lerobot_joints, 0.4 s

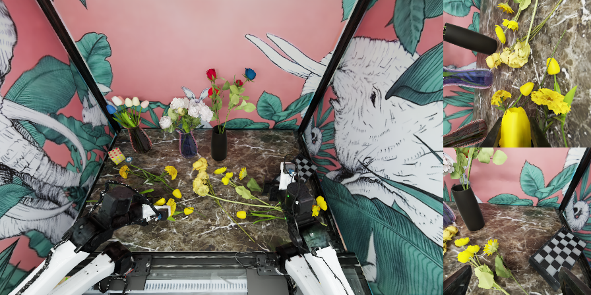R joints 16 29 36 -28 13 4, 247 -275 263, 94 2 -34, 2 -100 0, 93. L joints -32 32 35 -42 5 65, 180 171 191, 60 -50 -62, -73 -3 -68, 27. Camera -118 -53 882, 63 -2 -77, 0 -100 2
{"right_j1.pos": 15.9, "right_j2.pos": 28.7, "right_j3.pos": 36.1, "right_j4.pos": -28.0, "right_j5.pos": 13.4, "right_j6.pos": 4.5, "right_grip.pos": 100, "left_j1.pos": -31.7, "left_j2.pos": 32.0, "left_j3.pos": 35.4, "left_j4.pos": -42.1, "left_j5.pos": 4.9, "left_j6.pos": 65.0, "left_grip.pos": 29}

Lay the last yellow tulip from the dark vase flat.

{"right_j1.pos": 15.9, "right_j2.pos": 28.7, "right_j3.pos": 36.1, "right_j4.pos": -28.0, "right_j5.pos": 13.4, "right_j6.pos": 4.5, "right_grip.pos": 100, "left_j1.pos": -34.6, "left_j2.pos": 35.7, "left_j3.pos": 32.6, "left_j4.pos": -49.1, "left_j5.pos": 4.0, "left_j6.pos": 69.6, "left_grip.pos": 25}
